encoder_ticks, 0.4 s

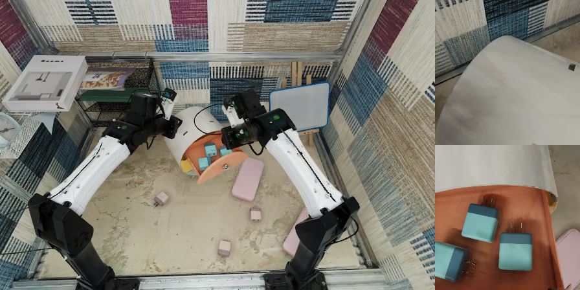R joints 27 98 115 -68 -1 5, 383 -105 311, 53 30 -80, 40 -91 -8, 51. L joints -25 100 102 -34 4 4, 469 80 307, 72 -42 -55, -50 -86 0, 21. Camera -112 -45 889, 63 -2 -78, -3 -100 0
2359,3168,3357,1272,2036,2110,51,1766,3185,3208,1663,2097,2090,21

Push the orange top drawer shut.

2455,2829,2857,1576,2094,2109,46,1766,3185,3208,1663,2097,2090,20
